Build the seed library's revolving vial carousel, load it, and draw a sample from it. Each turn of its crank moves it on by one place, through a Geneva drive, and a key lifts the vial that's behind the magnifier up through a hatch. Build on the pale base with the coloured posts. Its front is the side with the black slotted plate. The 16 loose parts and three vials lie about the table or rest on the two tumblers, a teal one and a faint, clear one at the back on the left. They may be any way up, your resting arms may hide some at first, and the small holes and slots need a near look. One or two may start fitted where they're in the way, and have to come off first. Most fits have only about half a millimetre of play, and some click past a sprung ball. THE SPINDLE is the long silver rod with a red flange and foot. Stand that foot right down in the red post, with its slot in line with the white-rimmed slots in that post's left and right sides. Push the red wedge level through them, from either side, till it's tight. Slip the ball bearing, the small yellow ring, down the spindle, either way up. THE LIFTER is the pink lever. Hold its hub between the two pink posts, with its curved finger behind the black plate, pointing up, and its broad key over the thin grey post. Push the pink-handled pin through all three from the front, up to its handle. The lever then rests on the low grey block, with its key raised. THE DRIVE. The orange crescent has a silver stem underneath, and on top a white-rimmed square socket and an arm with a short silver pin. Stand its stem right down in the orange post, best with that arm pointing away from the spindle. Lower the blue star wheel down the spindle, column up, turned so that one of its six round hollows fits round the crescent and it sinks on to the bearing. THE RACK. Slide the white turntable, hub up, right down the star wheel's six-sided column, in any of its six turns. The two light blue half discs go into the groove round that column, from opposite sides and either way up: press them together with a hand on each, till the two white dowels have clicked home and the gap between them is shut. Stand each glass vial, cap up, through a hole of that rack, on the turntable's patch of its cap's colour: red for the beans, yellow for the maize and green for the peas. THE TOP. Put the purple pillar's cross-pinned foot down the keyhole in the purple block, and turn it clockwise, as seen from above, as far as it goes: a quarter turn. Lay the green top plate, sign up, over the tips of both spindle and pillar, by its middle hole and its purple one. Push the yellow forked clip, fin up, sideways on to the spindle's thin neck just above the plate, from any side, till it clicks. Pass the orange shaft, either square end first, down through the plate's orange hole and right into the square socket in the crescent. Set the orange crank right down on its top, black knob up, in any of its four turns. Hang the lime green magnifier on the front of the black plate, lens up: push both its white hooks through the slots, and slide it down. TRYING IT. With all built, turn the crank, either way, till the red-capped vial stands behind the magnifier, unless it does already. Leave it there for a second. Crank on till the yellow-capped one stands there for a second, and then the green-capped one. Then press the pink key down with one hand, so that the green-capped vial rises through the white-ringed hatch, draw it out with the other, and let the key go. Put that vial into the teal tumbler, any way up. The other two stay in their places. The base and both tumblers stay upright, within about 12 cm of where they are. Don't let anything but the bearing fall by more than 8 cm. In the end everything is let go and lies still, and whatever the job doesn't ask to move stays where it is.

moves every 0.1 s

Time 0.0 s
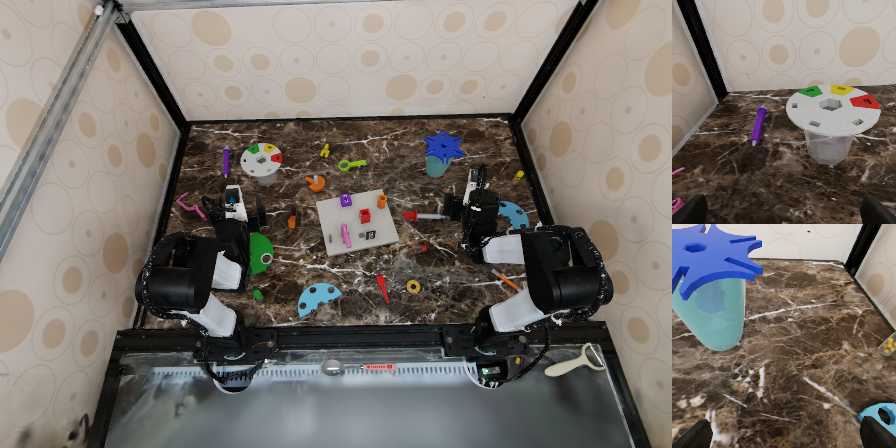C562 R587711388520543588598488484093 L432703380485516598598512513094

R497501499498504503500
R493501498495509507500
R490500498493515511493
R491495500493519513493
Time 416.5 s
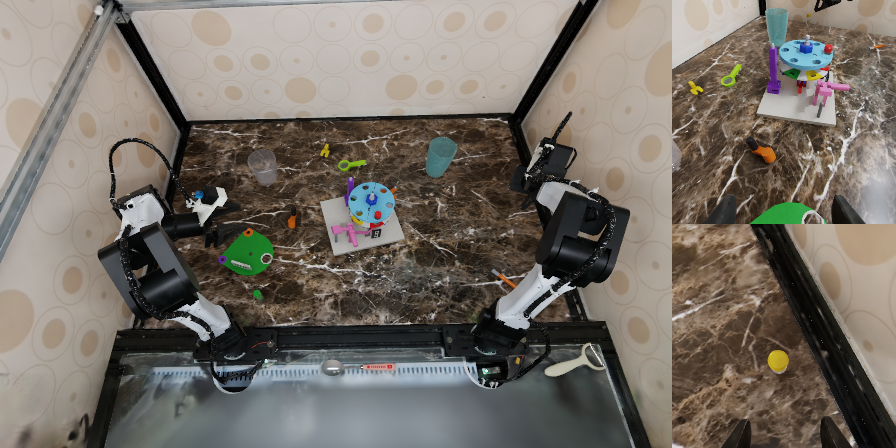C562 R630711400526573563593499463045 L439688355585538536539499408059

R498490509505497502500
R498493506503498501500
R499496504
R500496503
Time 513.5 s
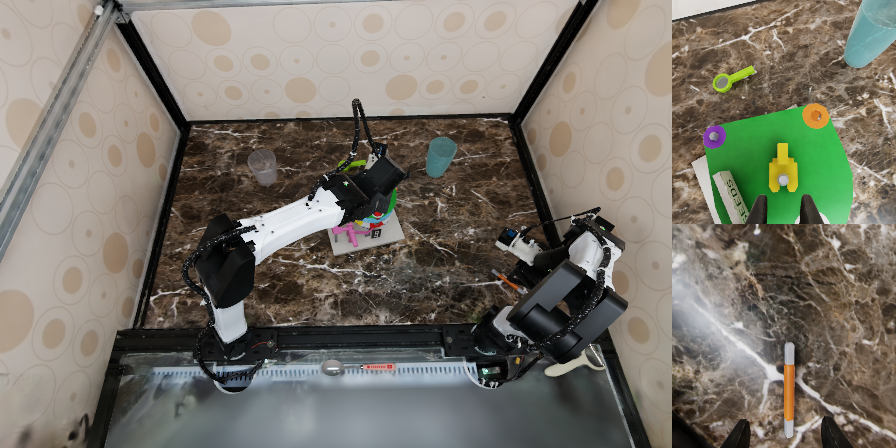C562 R607716329477596518568503573046 L520686373520572566595501470021

R508504498499502495500
R507503499500501496500
R506503499500501496500
R506503499500501496500
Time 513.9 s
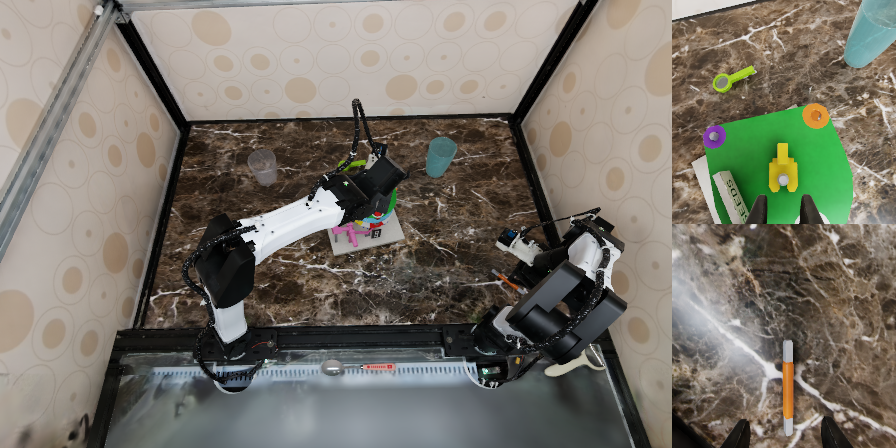C562 R608716328479596518569502572046 L520686373520572566595501470021

R505502499500501497500
R504501500
R503500500
hold
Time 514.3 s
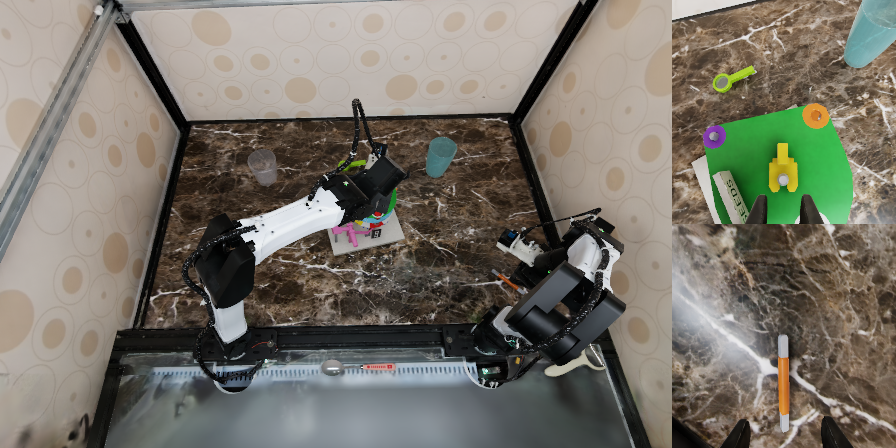C562 R609716328481597518570500572046 L520686373520572566595501470021

hold
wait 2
R497510502499500500495
R495520503499500500495
R496519503
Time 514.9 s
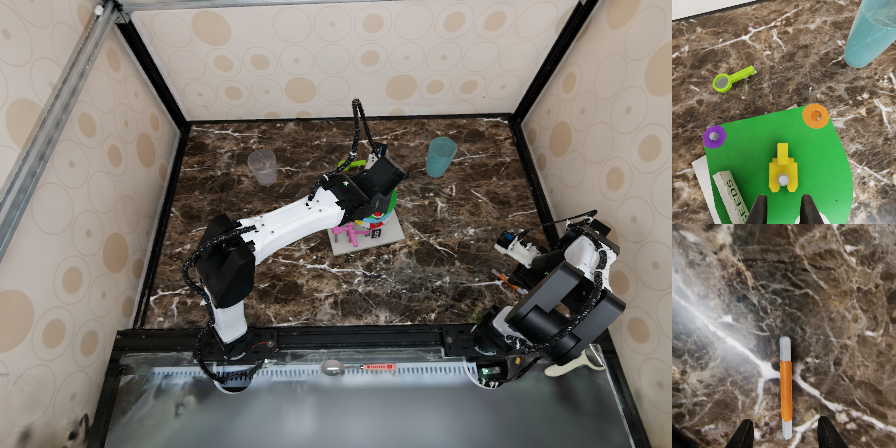C562 R608720328481597517570501571041 L520686373520572566595501470021

R497519505
R500517507
R498518506
R498514505
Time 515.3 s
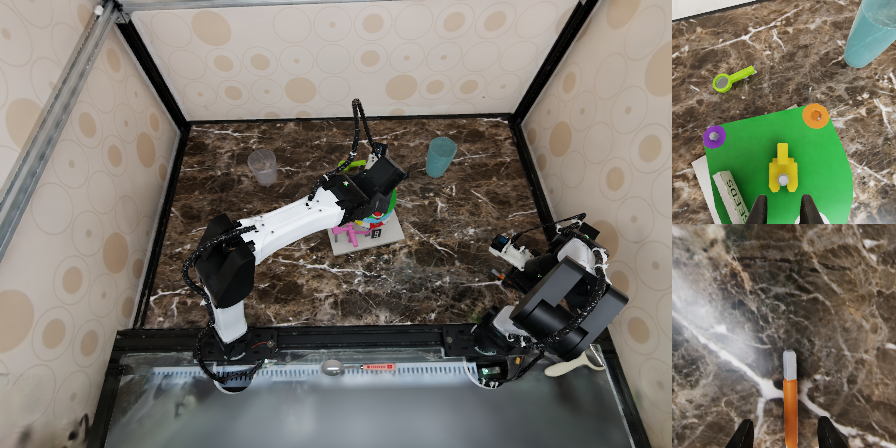C562 R607725328481597517570501571041 L520686373520572566595501470021

R500511506
R500510506
R498511504
R498509503
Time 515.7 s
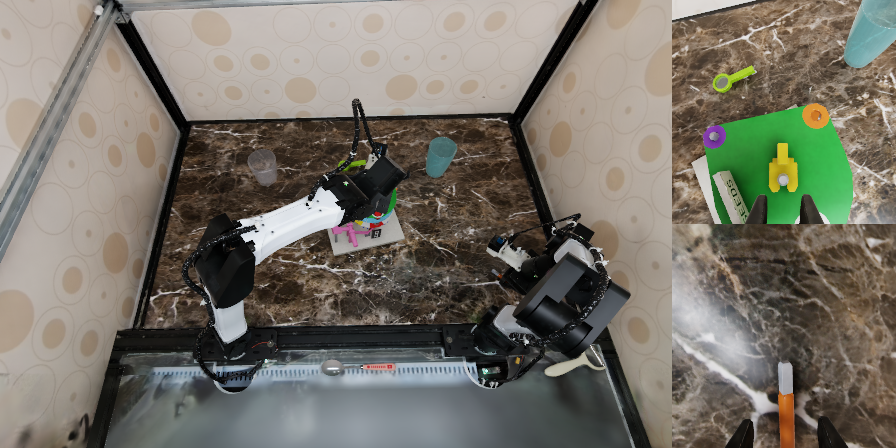C562 R607728329482597518571500571041 L520686373520572566595501470021

R498509503
R498509503
R497509502
R498506502
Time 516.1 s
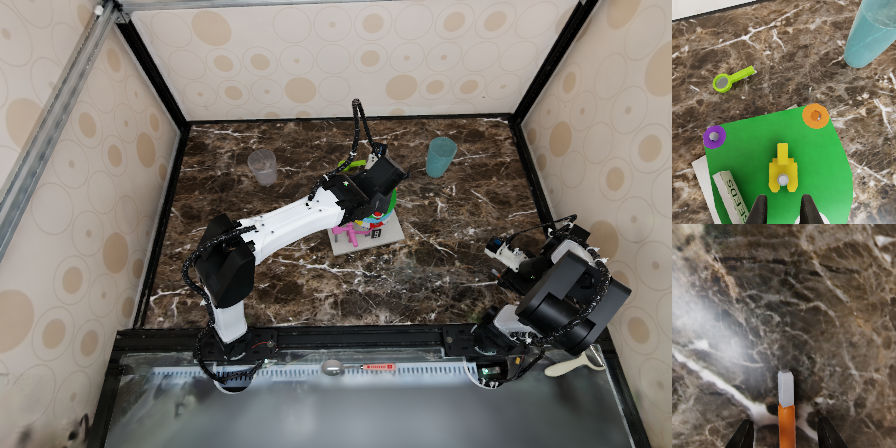C562 R606730330482597518571500571041 L520686373520572566595501470021

R499504502
R499503502
R498503501
R498503500
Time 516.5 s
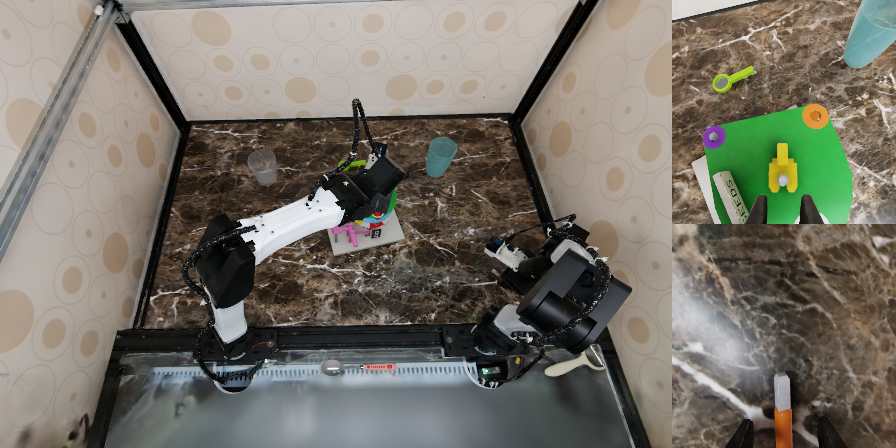C562 R607730330482597518571500571041 L520686373521572566595501470021

R498502500
hold
hold
R500500500500500500460
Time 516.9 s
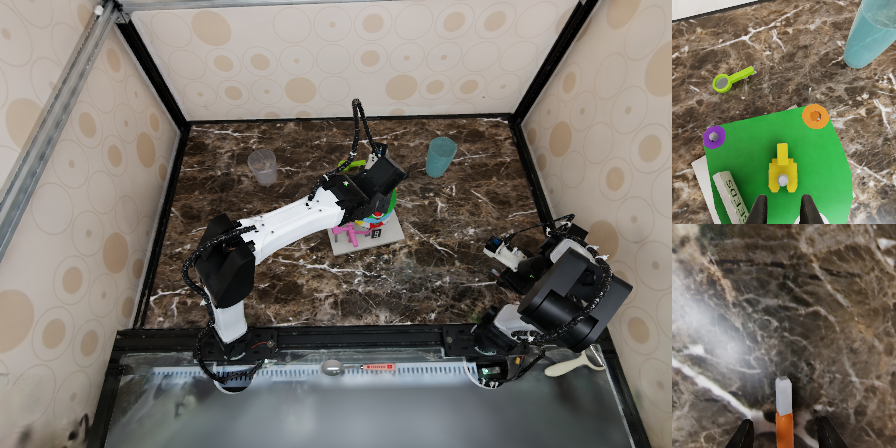C562 R606730330482597517570500571029 L520686373521572566595501470021

R500500500500500500460
R500500500500500500482
R500500499500500500492
R500500500500500500492
R500500500500500500492
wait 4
L502501497502503505500
L505501493505505510500
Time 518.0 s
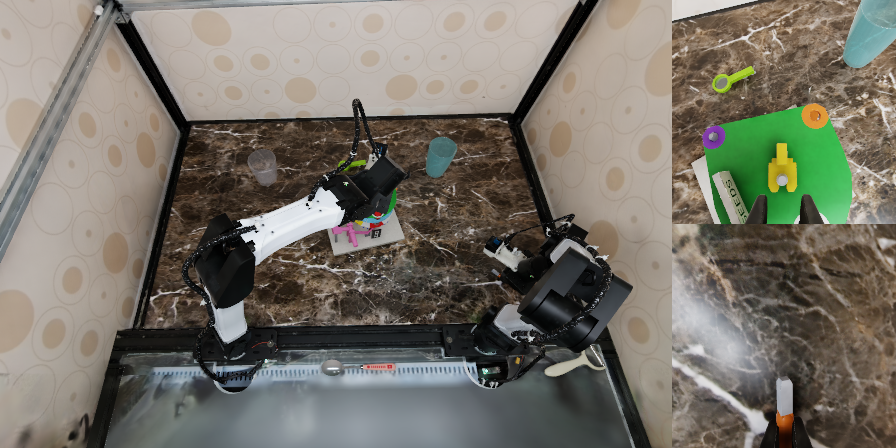C562 R606730330482597517570500571009 L521685373521572566595502469021

L507502489509508515500
L507503487511510519500
R499487500 L505505489512510522500
R499473501 L502508490513510524500
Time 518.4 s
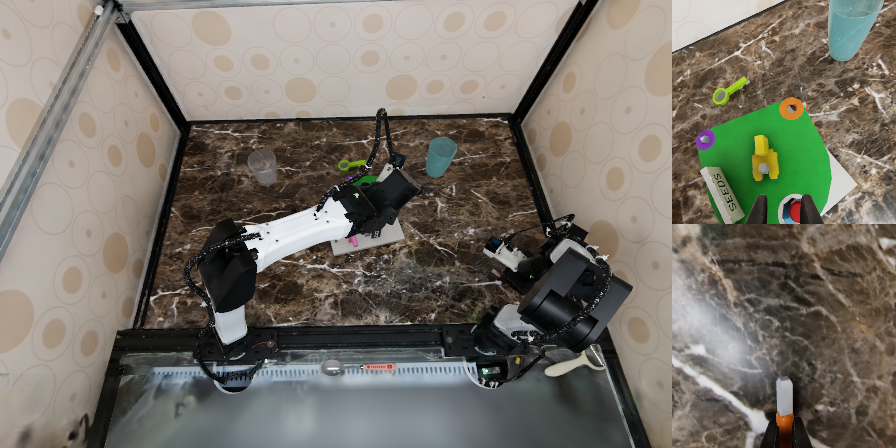C562 R606730330481597517570501571009 L525684367519567571589518459021

R494466513499501499492 L500510492512508523500
R491464527499502498492 L499513493511507523500
R486469531497504499492 L499513495510506521500
R484474530496507499492 L499515496510506520500
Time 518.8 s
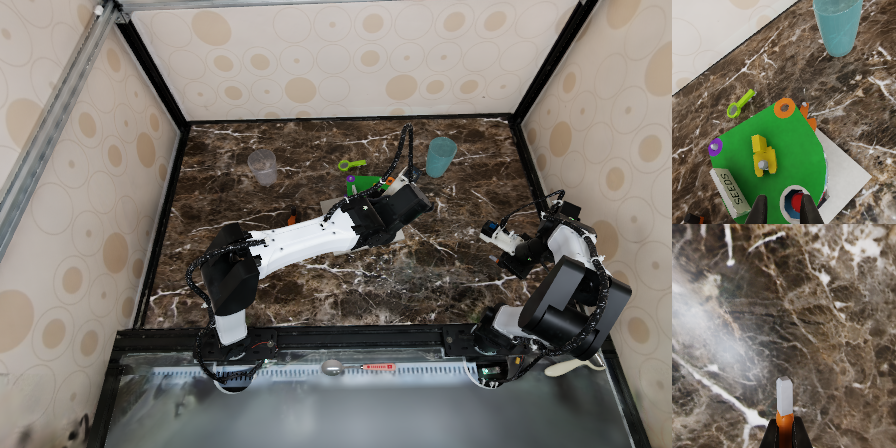C562 R602720338483597516568499573009 L527683364516562577581536454021

R483477530495509499492 L499517495509506520500
R482477532495510498492 L499516495509505519500
R489481525496510498492 L499514497507504516500
R486481523498510498492 L499514497507504516500
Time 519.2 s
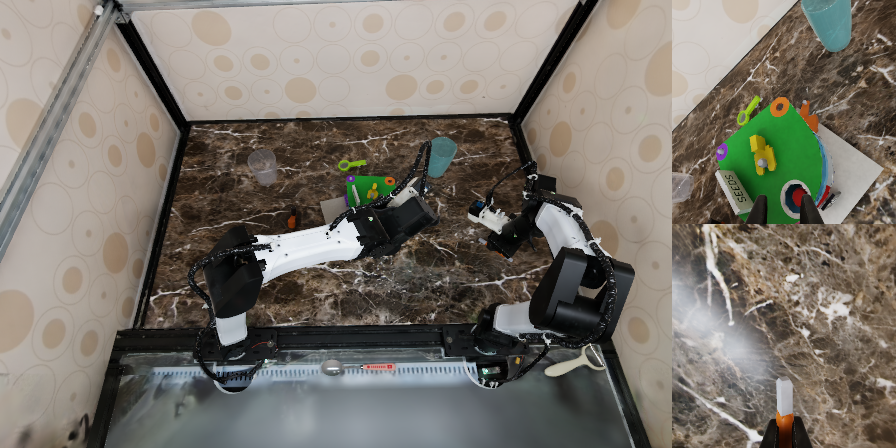C562 R595715348485598513571502571009 L528684362514558580572549452021

R480481522499510499492 L499514496507504517500
R473478526500508499492 L501515494508505518500
R479481523501507499492 L500516495506504516500
R479481522501508499492 L499516496507504516500
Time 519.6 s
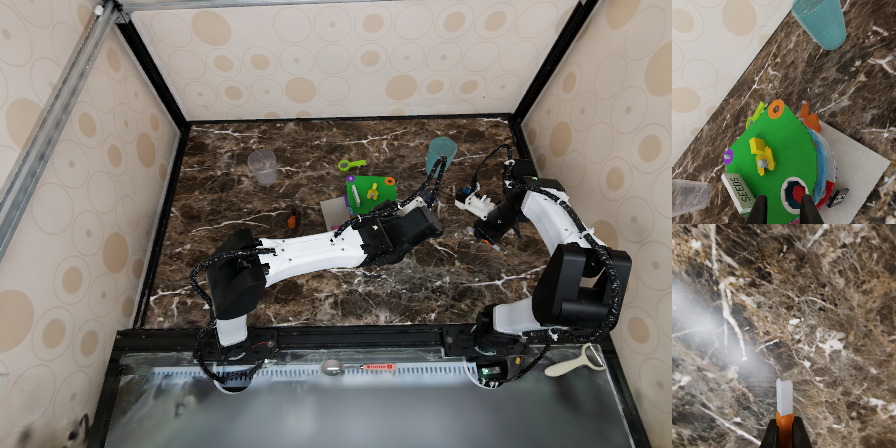C562 R587711354487598512573502568009 L529684359514554583563560451021

R476481521501509498492 L499515496507504516500
R469479525502508498492 L500515495508504518500
R476481522503507499492 L501514496507503515500
R476482520502508499492 L500514496507503516500
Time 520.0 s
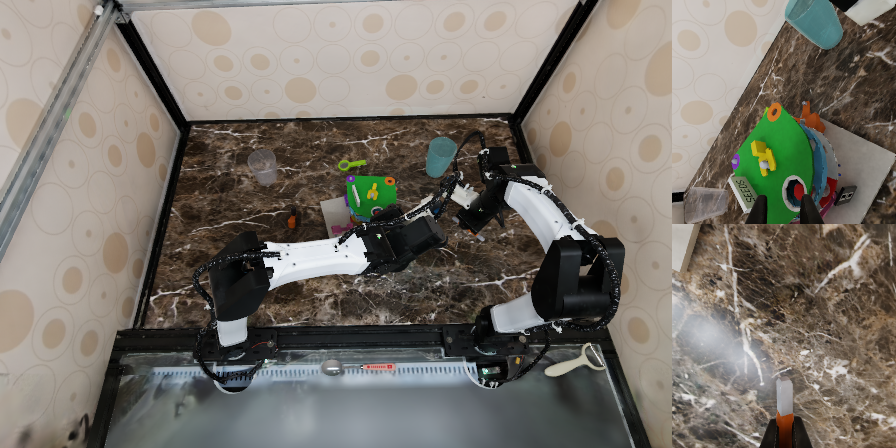C562 R577707359488599512576501565009 L530684357513550586554569452021

R473481519502509499492 L499514495508504517500
R467479522503508498492 L500514494509505518500
R473481518503507499491 L500514495507504515500
R473481515503508500492 L501513496507503515500
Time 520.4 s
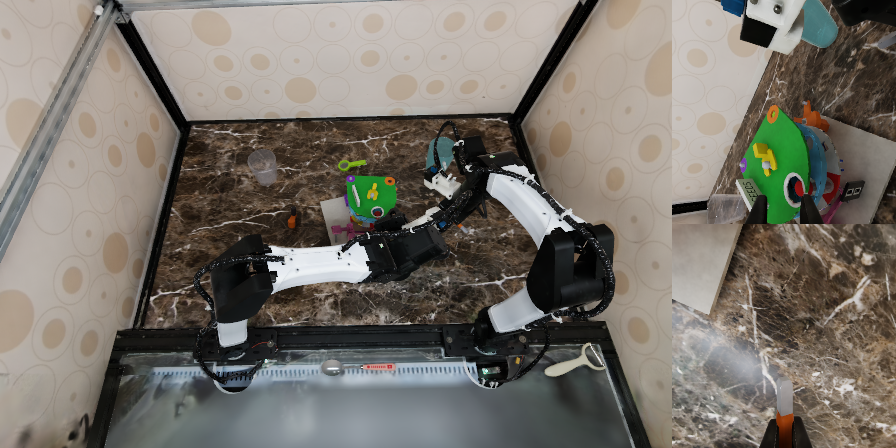C562 R567703363490599513578500562009 L531685355513545588543577454021

R470481513503508500492 L501512496508503516500
R464479515504507501492 L501514494509504517500
R469482513504506501492 L500515495507504515500
R470482511504507501492 L500514495507504516500
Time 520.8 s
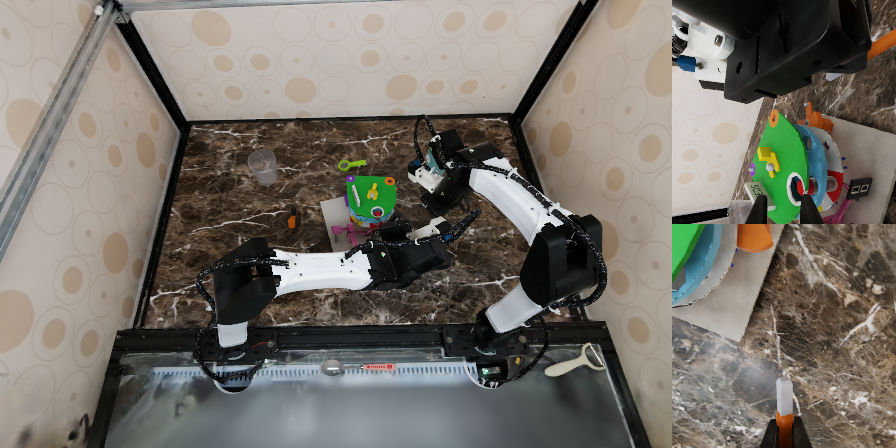C562 R556700366490599514580500560009 L532686353514541590533584457021

R468482508504507501492 L501512495508504516500
R460480508505507502492 L502512493509505517500
R469482508505506502492 L501513495507503515500
R472483508505507502492 L502513495508504515500
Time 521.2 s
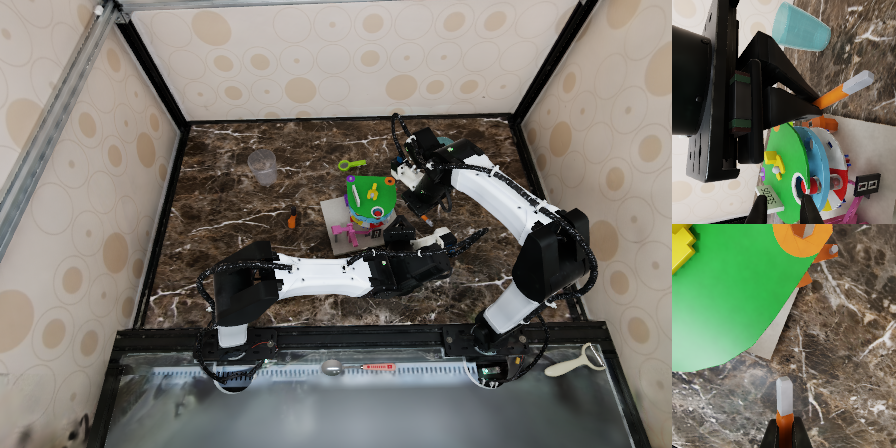C562 R544696366490598515582499557009 L534686351516536592520590461021

R475484508505507502492 L502512495509504515500
R474484508505506502492 L502513494509504516500
R478485508505504502492 L501511495507503514500
R482486508504504502492 L502510495508503514500
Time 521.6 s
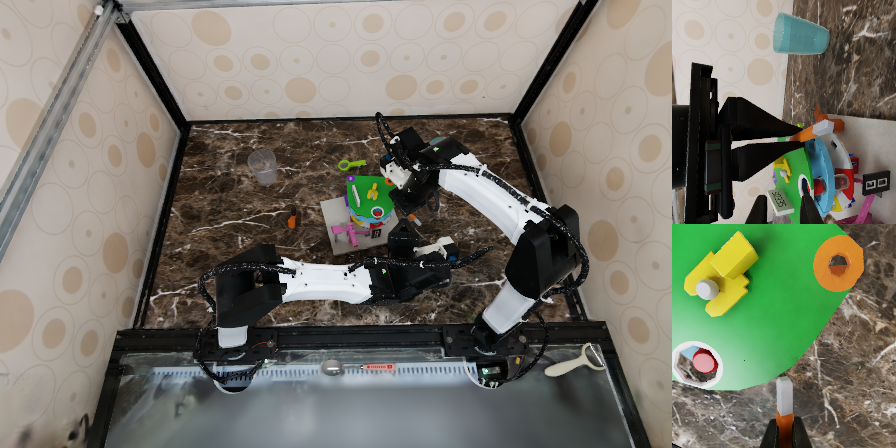C562 R537695366490598517584499554009 L535686349518531593508594467021

R485486508504504502492 L502512494508504515500
R486487508504503502492 L502513493508504516500
R488487508504503502492 L502512494507503514500
R492489508504502501492 L502512495507503513500
